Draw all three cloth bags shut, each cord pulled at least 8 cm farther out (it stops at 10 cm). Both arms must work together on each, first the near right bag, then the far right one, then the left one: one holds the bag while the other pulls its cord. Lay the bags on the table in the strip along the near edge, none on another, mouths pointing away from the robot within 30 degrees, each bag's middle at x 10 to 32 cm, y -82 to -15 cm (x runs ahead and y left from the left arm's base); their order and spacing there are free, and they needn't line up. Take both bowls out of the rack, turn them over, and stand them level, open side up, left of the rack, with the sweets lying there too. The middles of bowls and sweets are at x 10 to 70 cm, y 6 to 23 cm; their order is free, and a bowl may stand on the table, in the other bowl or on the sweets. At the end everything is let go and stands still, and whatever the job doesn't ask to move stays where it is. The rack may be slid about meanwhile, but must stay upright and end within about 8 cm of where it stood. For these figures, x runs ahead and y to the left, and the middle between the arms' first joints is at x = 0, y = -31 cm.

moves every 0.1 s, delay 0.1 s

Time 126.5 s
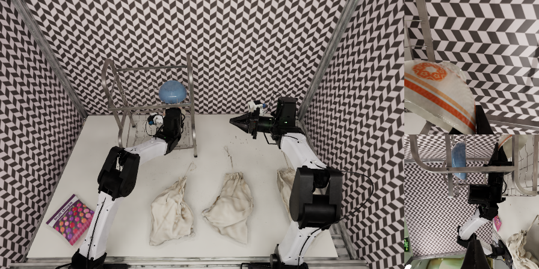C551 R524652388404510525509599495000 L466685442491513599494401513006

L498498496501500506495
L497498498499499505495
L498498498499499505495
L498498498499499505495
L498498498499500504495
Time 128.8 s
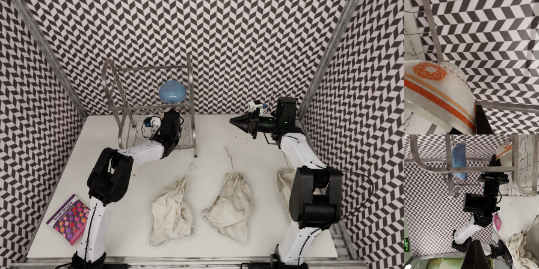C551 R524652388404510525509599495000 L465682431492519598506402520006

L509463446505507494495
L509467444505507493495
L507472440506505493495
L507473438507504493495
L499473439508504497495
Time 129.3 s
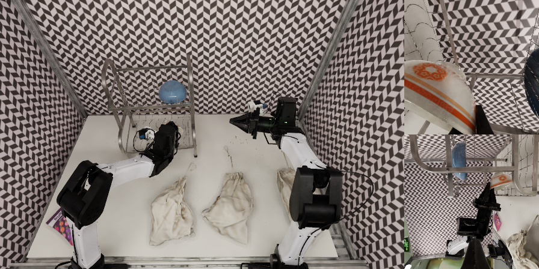C551 R524652388404510525509599495000 L467677409500524597509403524006

L490473443508503501495
L468473453507505513495
L454475460505508524495
L444476467504511534495
L440479470502514541495
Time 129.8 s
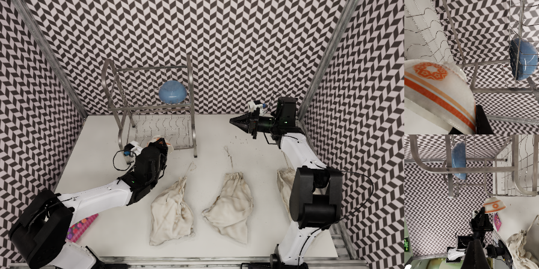C551 R524652388404510525509599495000 L458672382507523597525405521006

L440487477499517547495
L442496481496519551495
L440505493492520554495
L439512501489521556495
L439513508487522557495
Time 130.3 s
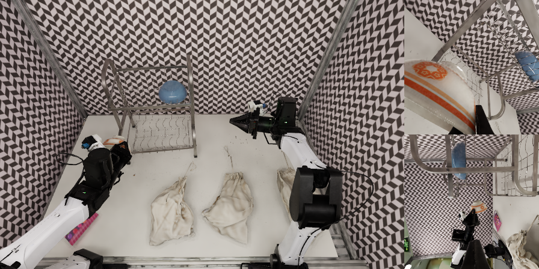C551 R524652388404510525509599495000 L426667373503532595572434520006

L440503513488523556495
L440493517491525556495
L437491520492525556495
L437495523491527556495
L438497528488528557495
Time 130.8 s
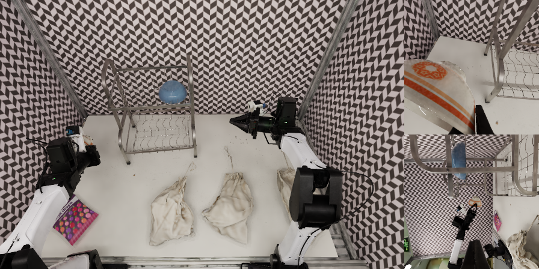C551 R524652388404510525509599495000 L395673374492553584599495513006

L452500535485530552495
L464501540483531547495
L474506544478532542495
L476511546474530541495
L475517546471529541495
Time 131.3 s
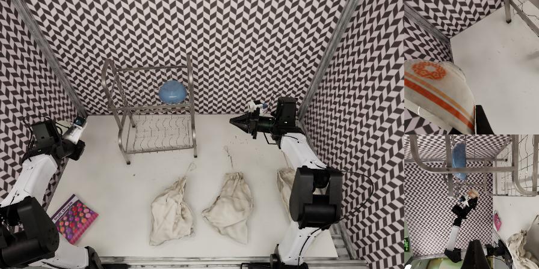C551 R524652388404510525509599495000 L377678386486569571585546472006

L477521544469528540495
L476525541468526539495
L475527539467524538495
L477532536471521533495
L479536534473518529495
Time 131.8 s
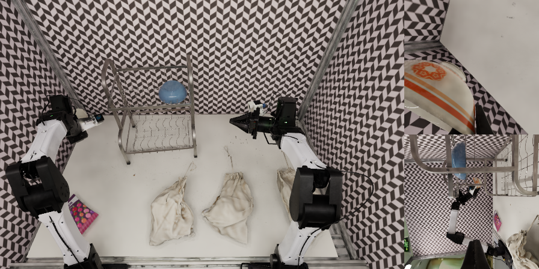C551 R524652388404510525509599495000 L369687404472583548542556428006

L483543530479513523495
L486547531484510518495
L489548528489507514495
L491545529493505511495
L493534523497502508495
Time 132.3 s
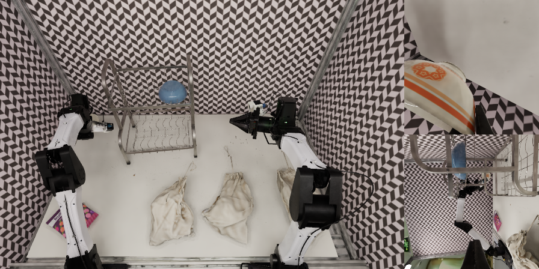C551 R524652388404510525509599495000 L364705415460586532517541410006

L495524519500501506495
L496517515502500504495
L495514516504499503495
L496512516504499502495
L496511514504499502495
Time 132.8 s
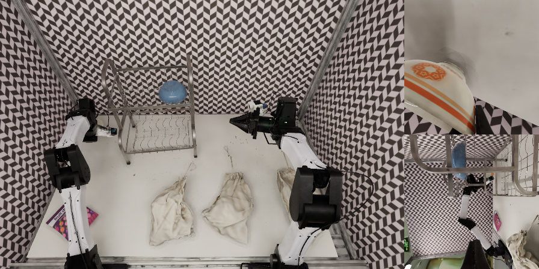C551 R524652388404510525509599495000 L364713418457586529513538408006

L497508512504499502495
L497505512504499502495
L497505511504499502495
L497505509503499502495
L498505508503499502495
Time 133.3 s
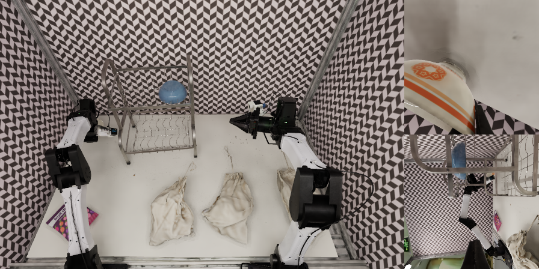C551 R524652388404510525509599495000 L363714419457585530512539409006

L499504506
L500502504
L500500502
hold
hold
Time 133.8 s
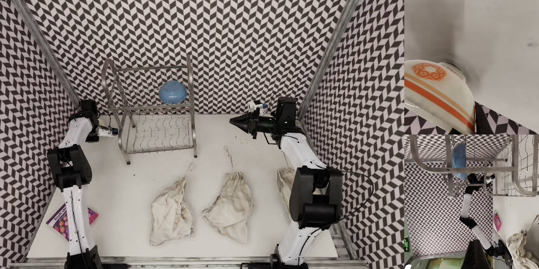C551 R524652388404510525509599495000 L363716421455583532512541410006

hold
hold
L500499501500499499535
L499499502500499499535
L500499503499500499524
L501506498496500499500
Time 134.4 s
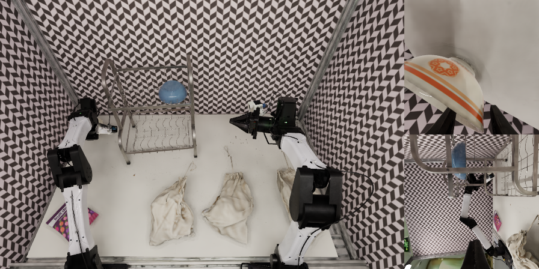C551 R524652388404510525509599495000 L362712424454581535512545412039

L502513495494500498500
L502515493493500498500
L509503488494500498500
L514491483494500498500
L519482479495500497500
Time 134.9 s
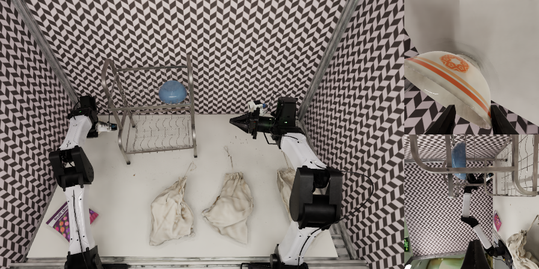C551 R524652388404510525509599495000 L362712425453581535512545412039

L520470475496500497500
L514453466506498492500
L507443458515495487500
L506440451524492480500
L502436457533489475500
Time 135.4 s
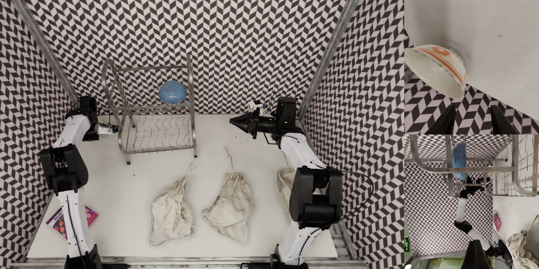C551 R524652388404510525509599495000 L368703413458584535518545412039

L507447464535487472500
L515460469533487469500
L525472472532487466500
L532479470530486463500
L538481469529485462511
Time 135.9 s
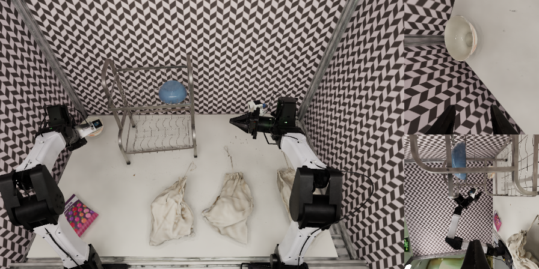C551 R524652388404510525509599495000 L368686397470576557546564439039

L539479471529483462511
L546483473529481460506
L552488474527480458500
L559495476525481458500
L560497479524481458500
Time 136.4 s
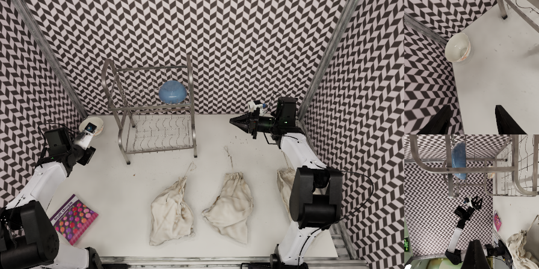C551 R524652388404510525509599495000 L385683382484563576585548479050

L556502483521481462500
L550505487519481466500
L544509493516483472500
L539512496514484476500
L521506499510487484500
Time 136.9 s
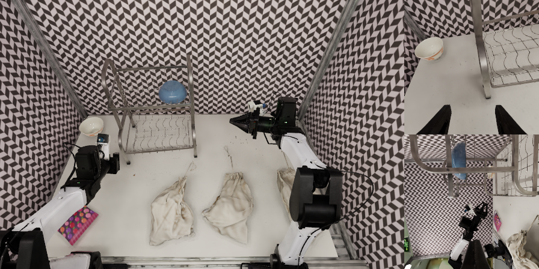C551 R524652388404510525509599495000 L411687377493550586599512501050

L505502500507490490500
L494500500504493495500
L494502497502496498500
L496506495
L497508495
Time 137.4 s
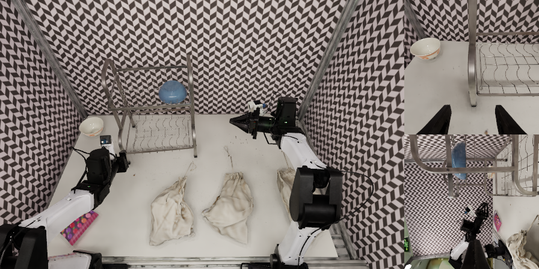C551 R524652388404510525509599495000 L415686378490543590599501510050

L498508495
L498503497
hold
hold
hold
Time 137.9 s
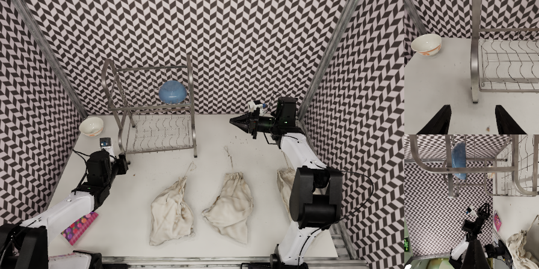C551 R524652388404510525509599495000 L414689377489545589599501511050

hold
hold
hold
hold
hold
hold
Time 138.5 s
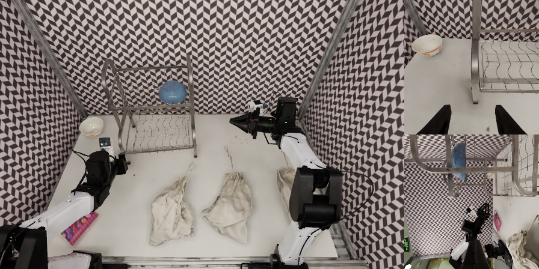C551 R524652388404510525509599495000 L414688377489544589599501512050

L500506512
L499511521
L499512523
L501506525
L502496526504501500500
L502493527505501500500
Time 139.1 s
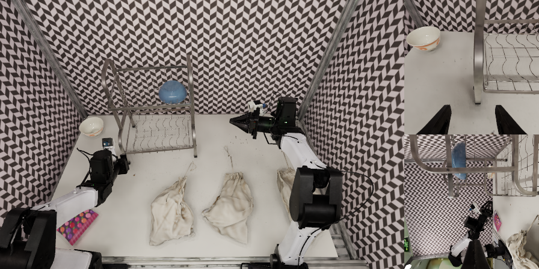C551 R524652388404510525509599495000 L413695381488548587599502513050

L502495520504502500500
L502496517503502500500
L502496516
L502498517
L502499517
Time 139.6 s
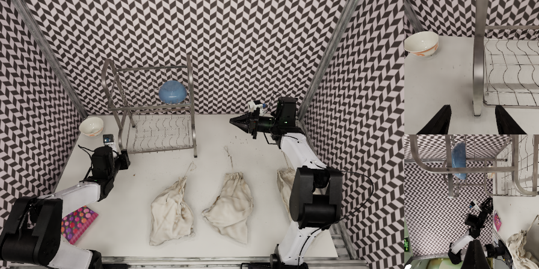C551 R524652388404510525509599495000 L413695386488546588599501513050

L502499516
L502498517
L502497515
L502497512501501500460
L502497509501501500460
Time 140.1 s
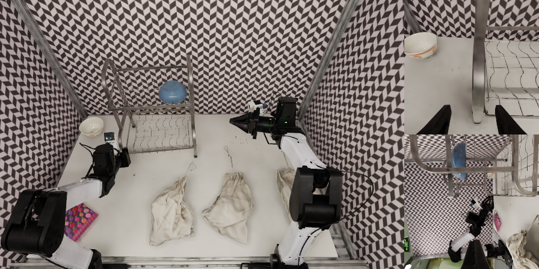C551 R524652388404510525509599495000 L412696389488545588599501513041

L502497508501501500469
L498497507501499501488
L498497507501499501488
L498497507501499501488
L499497507
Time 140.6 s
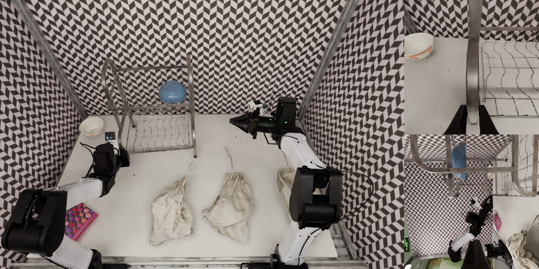C551 R524652388404510525509599495000 L413696389491545589599500510012

L499498505
L500498503
L500498502
L500498502
L500498501
L500498501
L500498501
L500498501
L499498501
L499498501
L499498501
L499498501
L499498500
L499498500
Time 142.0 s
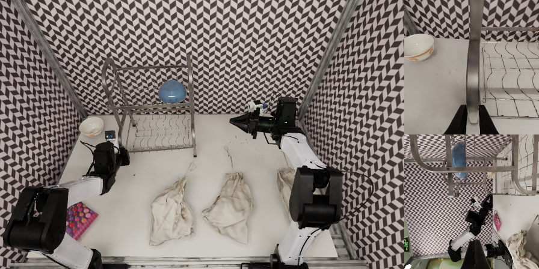C551 R524652388404510525509599495000 L413696391490545589599500511012

L499498500
L499498500
L500497495500498501490
L501497490
L501496484500496501490
L502496479500495501490
L502496473500494500490
L501496469500494500490
L501496466500493500490
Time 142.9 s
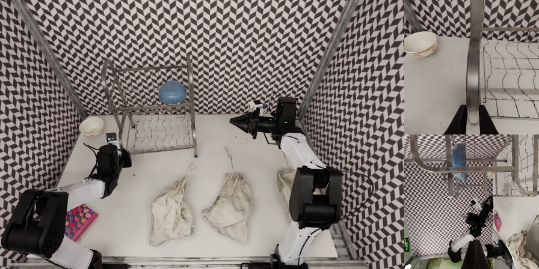C551 R524652388404510525509599495000 L415696387486545588599501516012

L501496464500493501490
L501496464500493501490
L500496464500493501490
L500496464500493501490
L500497464500493500490
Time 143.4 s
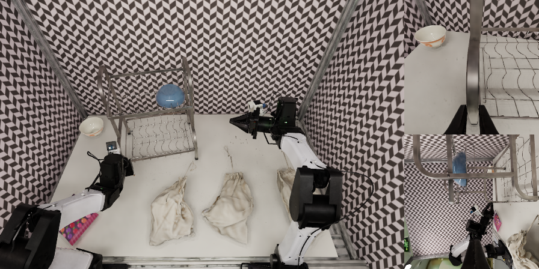C551 R524652388404510525509599495000 L417695377478544587597501524012

L498498472500495500490
L498498474500495500490
L498498476500496500490
L498499474500495500490
L497499479500496500490
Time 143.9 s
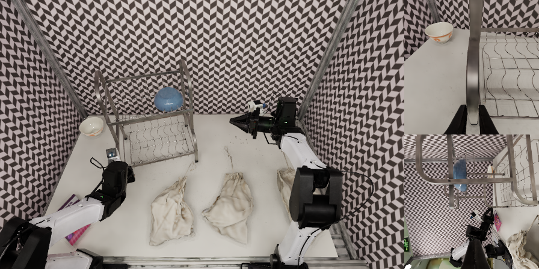C551 R524652388404510525509599495000 L418695370473544586596502529012

L497499481500496500490
L497499483500497500490
L497500481500497500490
L496500481500497500490
L496500481500497500490
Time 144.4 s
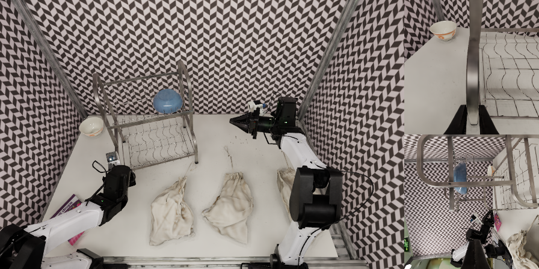C551 R524652388404510525509599495000 L419694365470544585595502532012

L496500482500497500490
L496500485
L496500487
L495500489
L495500490
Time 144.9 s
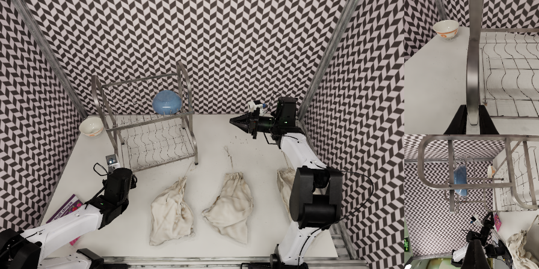C551 R524652388404510525509599495000 L419694362469544584594502533012

L495500490
L495500490
L496501492
L497500496
L498500498
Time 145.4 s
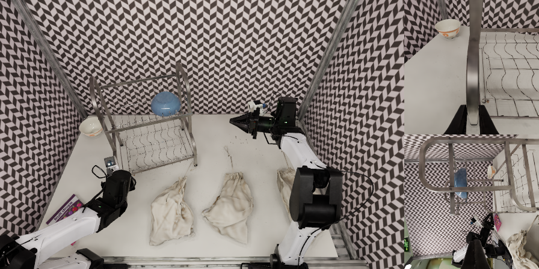C551 R524652388404510525509599495000 L419694360469544584594502534012

hold
hold
hold
hold
hold
L499500500500499500538
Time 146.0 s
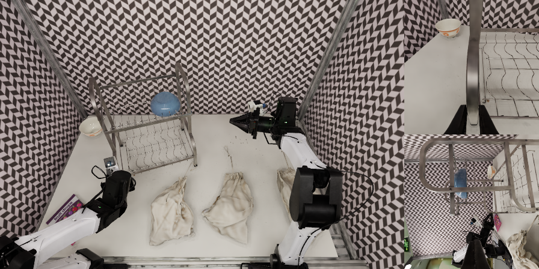C551 R524652388404510525509599495000 L418694360469544584594502534012

L499500500500499500538
L500502500499500500528
L505509501496503499500
L507511500495504499500
L507511500495504499500
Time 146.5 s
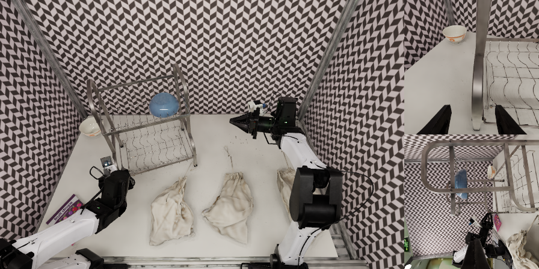C551 R524652388404510525509599495000 L416691360464540585592502538049

L506509500495504499500
L505507500496503499500
L503504501498502499500
L507494488
L510486475
